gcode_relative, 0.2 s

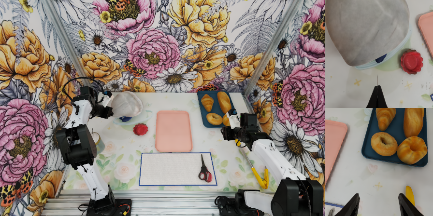R 339 -295 139, 66 11 -75, 17 -99 0, 59. L 451 353 145, 41 -35 -84, -41 -90 18, 0. Camera -131 53 886, 65 0 -76, 0 -100 -1

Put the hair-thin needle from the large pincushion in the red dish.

T1 G91 G1 X0.0 Y0.0 Z0.0 A0.0 B0.0 C0.0 S59.6
T2 G91 G1 X-14.5 Y-22.0 Z-5.9 A0.0 B-3.9 C1.9 S0.0
